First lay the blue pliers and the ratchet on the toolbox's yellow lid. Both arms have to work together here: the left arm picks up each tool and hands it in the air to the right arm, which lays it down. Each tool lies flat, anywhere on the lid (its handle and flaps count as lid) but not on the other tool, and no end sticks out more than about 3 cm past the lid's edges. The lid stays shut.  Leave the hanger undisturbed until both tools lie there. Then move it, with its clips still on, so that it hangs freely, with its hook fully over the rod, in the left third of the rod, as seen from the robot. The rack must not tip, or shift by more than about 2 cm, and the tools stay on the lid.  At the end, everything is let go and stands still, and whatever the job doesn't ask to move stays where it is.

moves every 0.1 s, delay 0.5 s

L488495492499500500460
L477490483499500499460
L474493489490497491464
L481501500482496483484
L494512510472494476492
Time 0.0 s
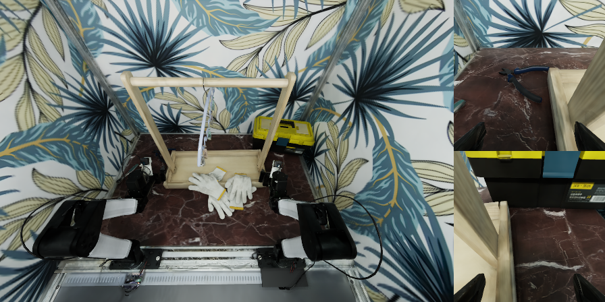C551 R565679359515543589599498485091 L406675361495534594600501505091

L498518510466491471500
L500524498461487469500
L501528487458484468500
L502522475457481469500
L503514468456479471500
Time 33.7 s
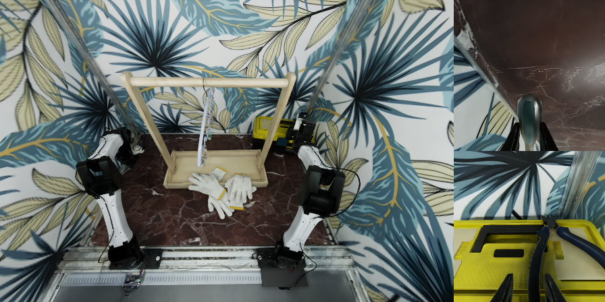C551 R597645409516539591598500483031 L362687369474596493589521460020

R500493488 L502492494
R501483476 L504481489
R505476452499497500500 L507466479
R510475433498495500500 L509449471
R513486420496493500500 L518441464505496500490
R509498417494492500500 L525442461508492500490
R496514416491490501500 L537455461509486498490
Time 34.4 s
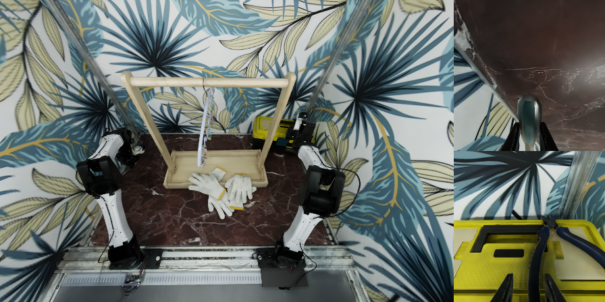C551 R597644408516539591598501483031 L362688369475596492589520460020

R487522416489488501500 L546466467510482496490
R471524420490488502500 L551474470511478493490
R459523423491488502500 L552477470512476492490
R444525430491489503500 L553479470512473492490
R437525435490491503500 L554480471512471491490
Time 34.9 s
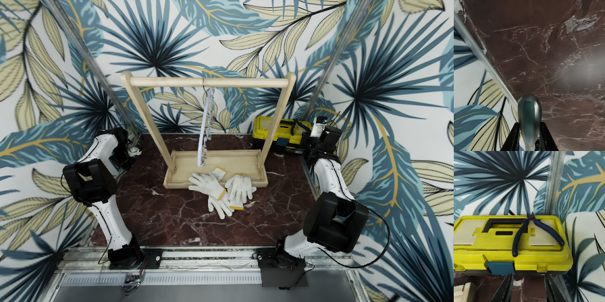C551 R603630381514537592599500485031 L367677357475596491591520463020

R429531449489489503500 L556483474512469490490
R424538460487486503500 L557486475510467489490
R423546475485483501514 L558488476508465489490
R426549485484482500514 L559490476507464488490
R427546491486481498508 L559491473504463488490
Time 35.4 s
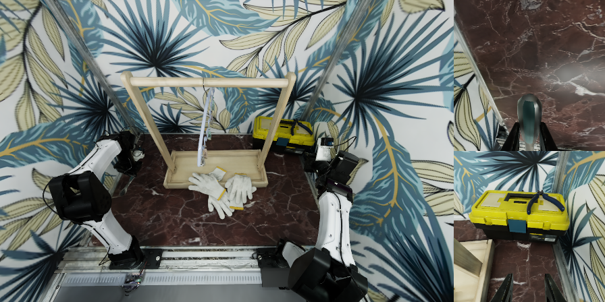C551 R592630350506540591600499494031 L386670343481598494598518488020

R429541493488481496500 L558490472502462488490
R430535491491481494500 L557489472500461488490
R430531490493482493500 L557490469498461488490
R432529485496482493500 L555490465495460489490
R433525481499483493500 L554489462493460489490
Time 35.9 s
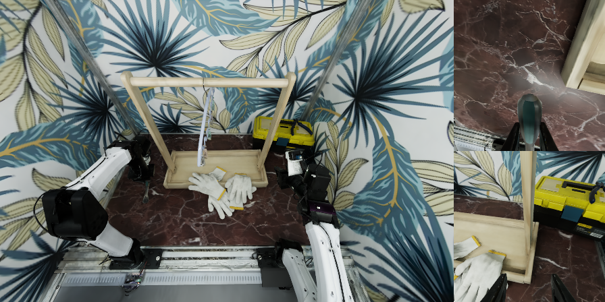C551 R557635337479546587597498524045 L408668335491600498597509524020

R436524473500483494500 L550488459491459491490
R437522468501483494500 L547488455490459492490
R441521461502483495500 L539488457489463493490
R444521457503483495500 L531489459489467494490
R450520452503484495500 L518490471491476496490
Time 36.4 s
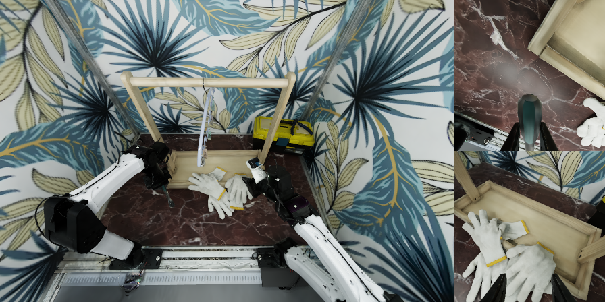C551 R522644330453554570581495558045 L431667326501600497580501560020

R455519449504485495500 L508491479493484497490
R466518454504488496500 L502492486495491497490
R474517461504491497500 L501492488496495497490
R489515481503497497500 L501492488497497497490
R497514496502501497500 L500492488497498497490
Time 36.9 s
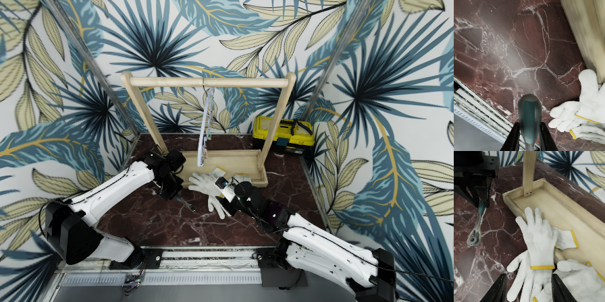C551 R493648312435555552556490582045 L447666314509599491551503586020

R503514504501504497500 L500493490498499497490
R503514505500504497500 L500495492
R503515504500503497500 L500499496
R503515504500503497500
R503513502500502497500
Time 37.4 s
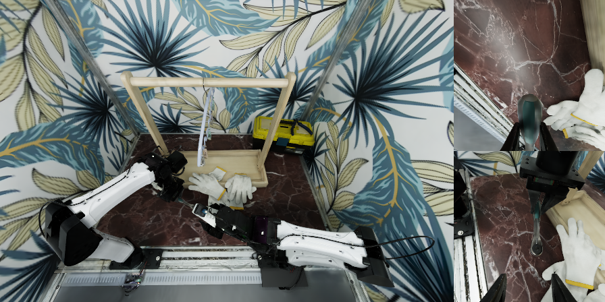C551 R480650293426554539538485591045 L449665312510599489542505591020

R502507501
R501502501
hold
hold
hold
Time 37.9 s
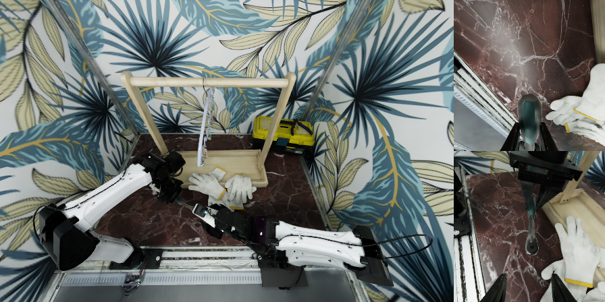C551 R480652294428555541540484590045 L449663310513598488541506591020

R491509505
R481516511501499499500
R476521515
R476519515
R478509511502497503500
R479504508502496504500
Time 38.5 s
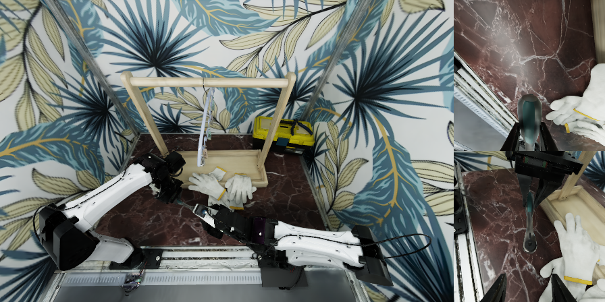C551 R480653294429556542541484590045 L449663310513598488541506591020

R481503506501496503500
R482504506501496503500
R486500504501497502479
R489495501501497503479
R492491500501497503489
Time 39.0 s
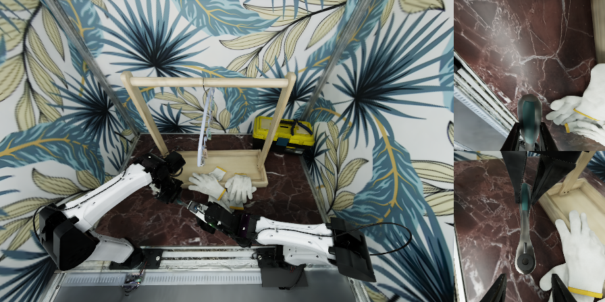C551 R473662300432558544543482589045 L449663310513598488541506591020

R493491500501497503500
R494492500501497502500
R495493500501497501500
R495494500501498501475
R496494500501498501475
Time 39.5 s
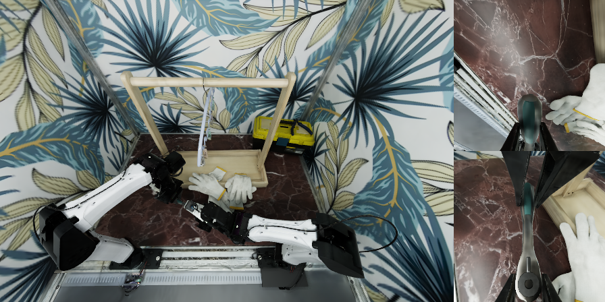C551 R470666302431558543542483589025 L449663310513598488541506591020

R496494500501499501477
R496494500501499501477
R496494500501499501477
R497494500
R497494500
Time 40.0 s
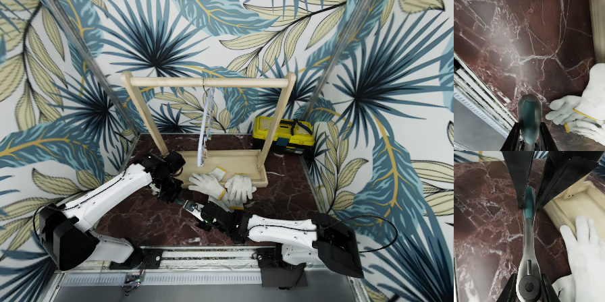C551 R469665302430557543541483590023 L449663310513598488541506591020

R497494500
R497495500
R497495500
R497495500
R497495500
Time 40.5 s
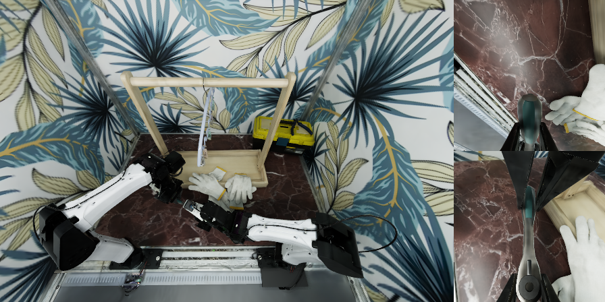C551 R469665302430558543540482590023 L449663310513598488541506591020

R498495501
R498495501
R498495501
R498495501
R498495501
R498495501
R498496501
R498496501
R498496500
R498496500
R498496500
R498496500
R498496500
R498496500
R498496501
R498496500
R498496500
R498496501
R498496501
R498497501
R499499500 L500500499499501500525
R500501500500500500490 L500500499499500500525
R501502500 L501499499500500500520
R509517498497501494490 L499498500
R516530496495501489490 L495487502
R518535495494501487490 L491477504
R533532488494501486490 L489467505503501500500
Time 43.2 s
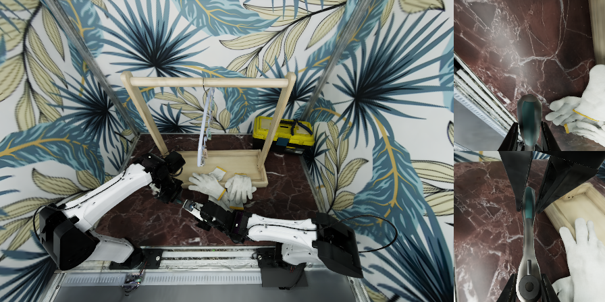C551 R469665302430557543540482590023 L449663310513598488541506591023

R548527482494501486490 L487464506504503501500
R571525493493505486490 L489469505508509504500
R585529509492510484490 L491474505513515506500
R590537531489515481490 L493477508519520508500
R591545542486518479490 L495475511524524509500
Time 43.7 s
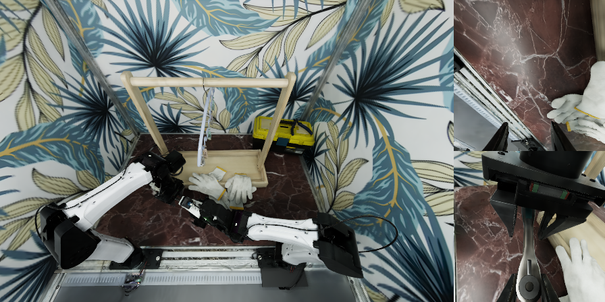C551 R464656304423547544541482589023 L449661310513598487542506591043

R599550549484525478490 L487470510526524513500
R610551554482534477490 L479467504526524517500
R619550547480539478490 L473463500526523520500
R624545542480543481490 L473462494524524522500
R608532511480532489490 L486456506529523517500
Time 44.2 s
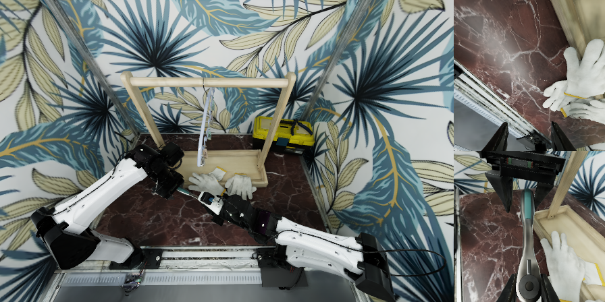C551 R482646305420541544542484590023 L452651315514599500555492583044

R591523491481523496490 L495452516532522514500
R583517481481522502490 L498447519534521513500
R579516478481523506490 L500440520536520511500
R571514483482524510490 L502433521538518510500
R565512491484525513490 L504428521540516509500
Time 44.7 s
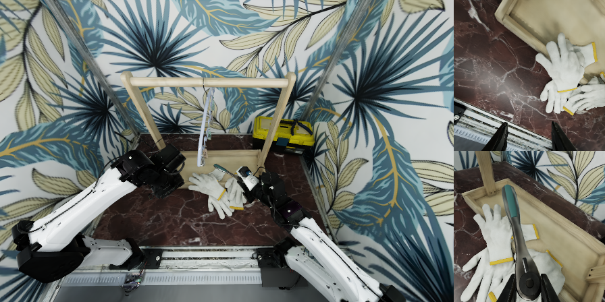C551 R522647330449550571574483565023 L451640316506596527581480555044

R555509510485522514490 L507421521541514509500
R550507527486519515490 L509417521542512509500
R543506544487514515490 L511413521541508508500
R540501553490511514490 L512412521540505508500
R532500560491507512490 L517413520538501507500
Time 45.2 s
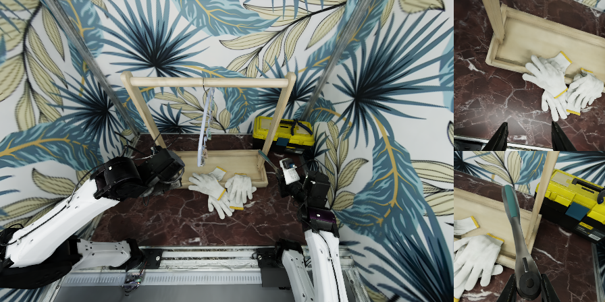C551 R562638332484548586595484527023 L453625318505583556596481519044

R525498565492504510490 L520416520536498508500
R516509570491500509490 L531431521530496506500
R507522572489498508490 L538444522524494504500
R497535572488495508490 L539465520517493500500
R493542571487494508490 L536479518511494498500
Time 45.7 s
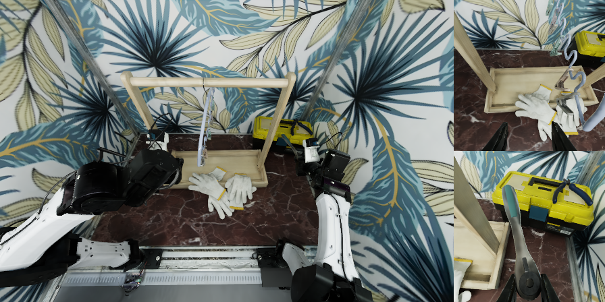C551 R583631351496551586599493508023 L460599322513553584599490491044

R483545568487492507490 L518484512508495495500
R474545566487490507490 L504481507507495493500
R459546554486486506490 L495479503507495492500
R449547544484483506490 L493479503506495492500
R453554525482485506490 L494480502506496492500
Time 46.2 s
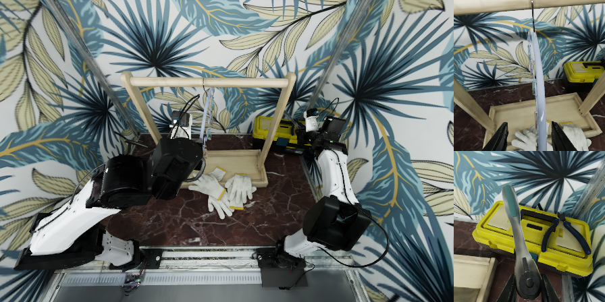C551 R589624386492548587599493513023 L477583329510531594599505487044

R460561513481489506490 L494481502505496492500
R473571502479494506490 L496485502505497493500
R480574500480497506490 L496488501503498495500
R489569497481499505490 L497493501502499497500
R493563495483500505490 L497496500
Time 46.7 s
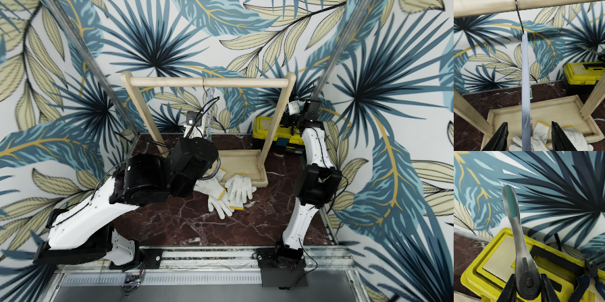C551 R579627416480545587596491527023 L482583331509529595599508488044

R496561492484501504490 L497497500
R498562491484501505490 L497499499
R499558489483501505490 L498499499
R499548489484501504490
R499542489485501504518
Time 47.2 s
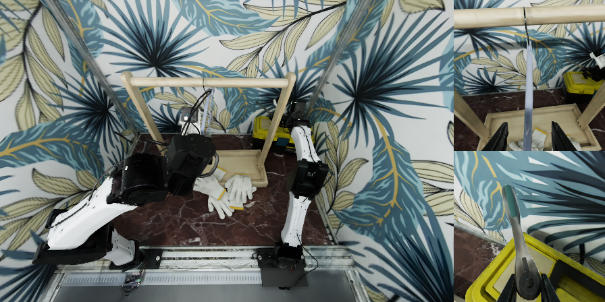C551 R567635424470547583592493537023 L481579331507524597600502492044

R499543488484501504518 L501502500
R499544488484501505516 L501502500
R498547486482501505500 L501502500
R498547485482501505500 L500502500
R499544486482501504500 L501502500
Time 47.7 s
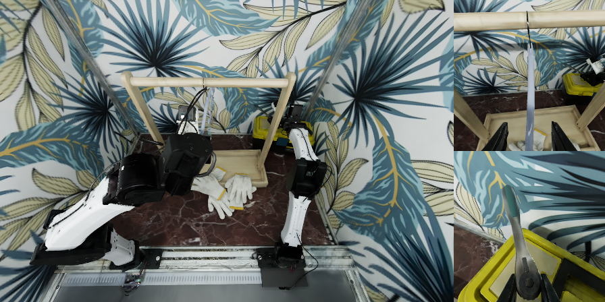C551 R566641425470547583592493538023 L480578331508524597600501492044

R499538487484501504500 L500502500
R499528489488501503500
R500505490491500502500
R501483492494500501500
R514462485498503500500
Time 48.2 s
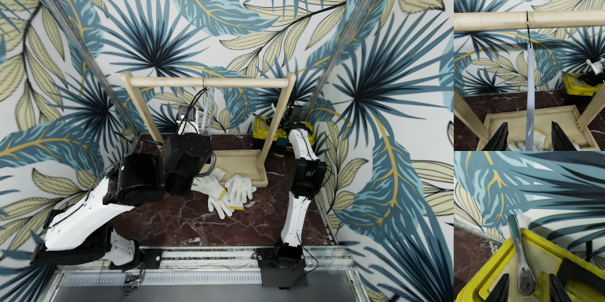C551 R566643425470548582593494537040 L480578331508524597600501492044

R526450476500506500500
R544459460500513500500
R560457450502519499500
R555457444508525498500
R546454449515528496500
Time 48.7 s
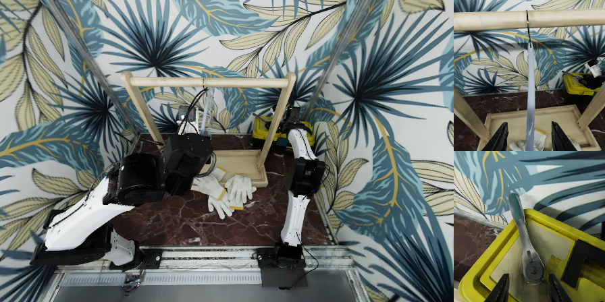C551 R566648422469557576593501537040 L480578331508524597600501492044

R528459458519527496500
R515459470522525496500
R512461487520518496500
R509463499516511496500
R509465505513507496500
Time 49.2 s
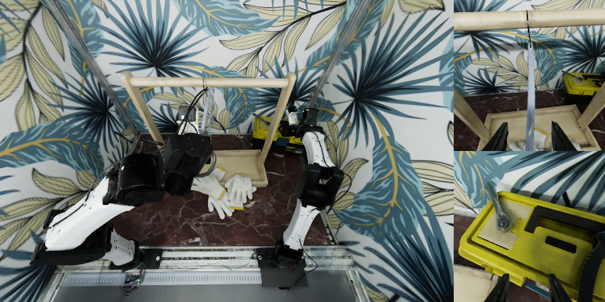C551 R583643405483561577598505518040 L480578331508524597600502492044

R507471503510505497500
R505475500508503497500
R504477499507502497500
R502480498505502497500
R501484498504501498500
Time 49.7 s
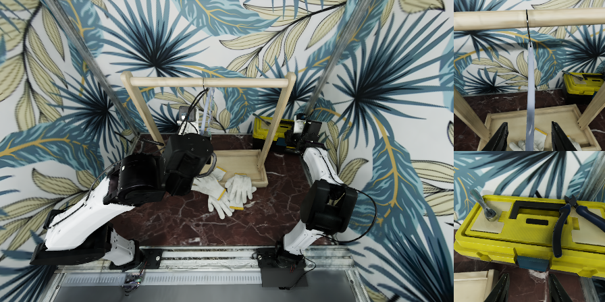C551 R586640394501552586600503497040 L480579331507524597600502492044

R501491499
R500498500
hold
hold
hold
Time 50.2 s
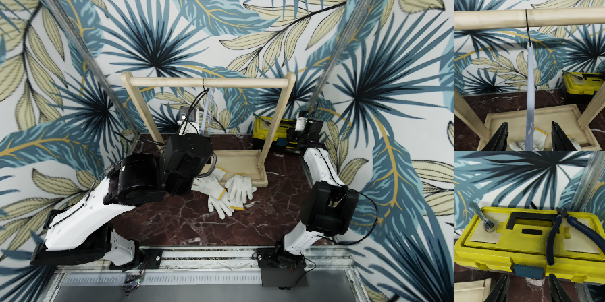C551 R588634395505546589600502494040 L480579331508524597600502492044

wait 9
R495504511498493500506
R491506523496486499506
R483511539494476499500
R474521546492469499500
R463530545490467499500
R455535541490467500500
R453535530490471500500
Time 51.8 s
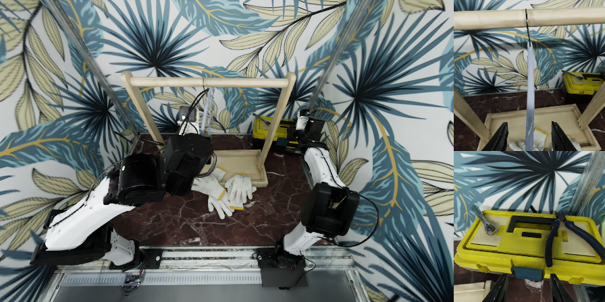C551 R588632396503545589600501496044 L480579331508524597600502492044

R451534522492474501500
R461531512492481501500
R473528508494487502500
R482525507495492502500
R486524507496495502500
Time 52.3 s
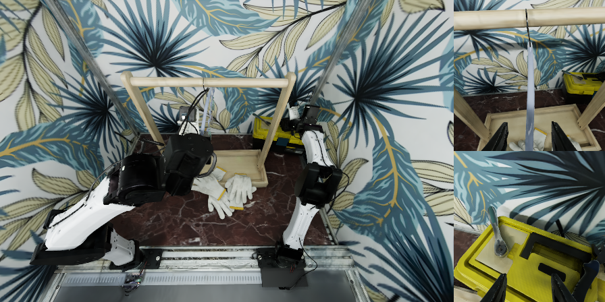C551 R580637417477550584596498527045 L480579331508524597600502492044

R487523510497496501500
R486523511498497501500
R489519508498497501500
R493515505498498501500
R497509503499499501481
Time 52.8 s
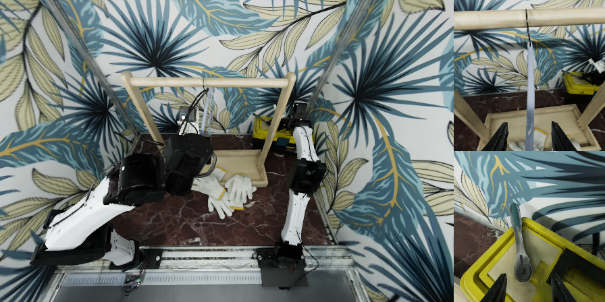C551 R569644423463554576590500544045 L480579331508524597600502492044

R499508502499499501481
R498508502499499501489
R498508502
R499508502
R498507501
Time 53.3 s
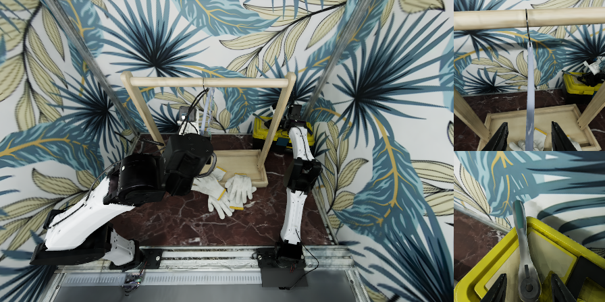C551 R565649426461555574589500546041 L480579331508524597600502492044

R498503501500499501473
R498499500500499501473
R499499500500499501477
R499499500500499501477
R499499499500499500477
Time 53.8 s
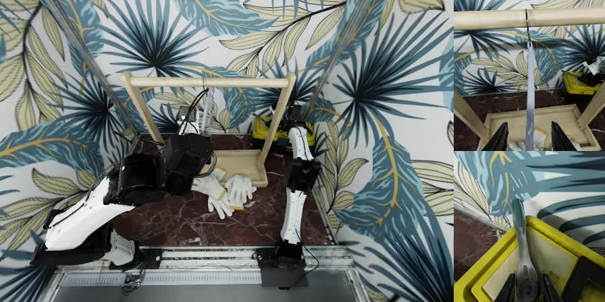C551 R565650426461556573589501546027 L480579331508524597600502492044

hold
hold
hold
hold
hold
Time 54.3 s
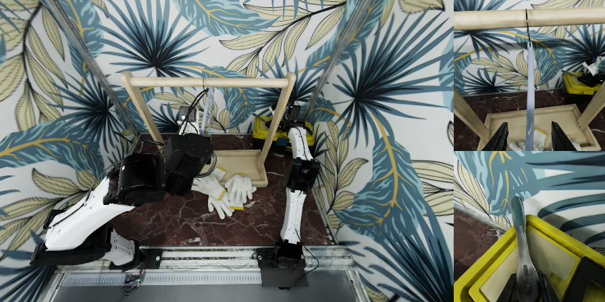C551 R565651426460555573588502547024 L480579331508524597600502492044

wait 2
R502496498
R503493497
R506493492
R508493488
R509494486
R511495483
R511497487
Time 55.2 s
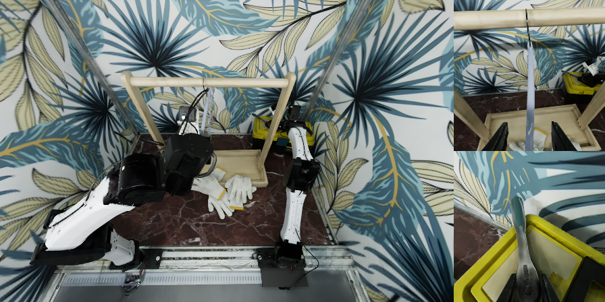C551 R565651426460556572588502548024 L480579331508524597600502492044

R509499490
R508499494
R507499494
R507499494499503499514
R507499494499503499506
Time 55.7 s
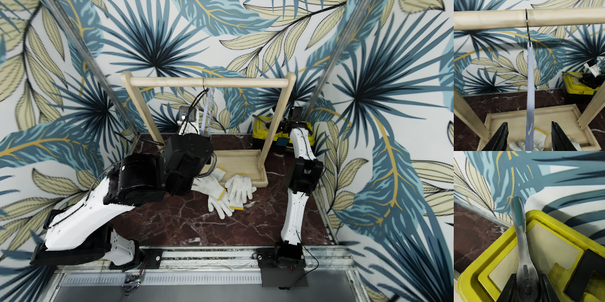C551 R565651423458555572587503549024 L480579331508524597600502492044

R507499494499503499505
R507497495499503499500
R507497496499503499500
R506497498500503499500
R504497498
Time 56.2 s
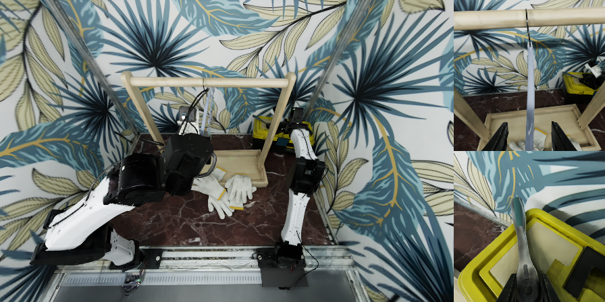C551 R566651422457554572587502550028 L480579331508524597600502492044

R502497499500502499512
R501497501501501500512
R500497501501500500507
R499497501
R499497501
